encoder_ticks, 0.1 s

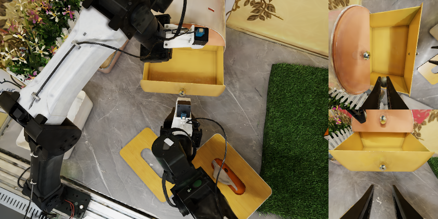R joints 57 103 58 13 36 20, 342 41 135, 87 26 -42, 29 -96 1, 40. L joints -19 127 142 -84 6 54, 455 130 225, 30 -21 -93, -92 -31 -22, 11. Camera 162 13 742, 27 12 -96, 37 -93 -1
2698,3220,2707,2195,2459,2277,40,1828,3495,3664,1089,2120,2658,11

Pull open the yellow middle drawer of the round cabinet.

2698,3220,2707,2195,2459,2277,40,1828,3503,3659,1093,2125,2653,6
